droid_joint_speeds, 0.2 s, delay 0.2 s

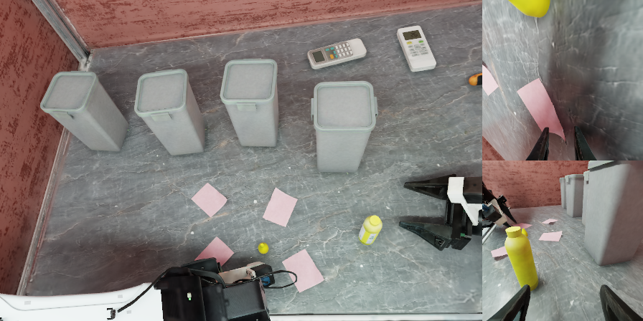R joints -8 111 16 63 -82 -31, 253 -172 58, 24 97 -9, 97 -24 -1, 71. L joints -74 71 27 -46 -30 -1, 122 183 18, 48 15 -87, -83 -25 -50, 22. Camera 8 4 697, 46 18 -87, 8 -98 -16

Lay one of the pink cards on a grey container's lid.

[0.03, 0.08, -0.02, 0.12, 0.01, 0.06, 0.24, 0.00, 0.00, 0.00, 0.00, 0.00, 0.00, 0.76]
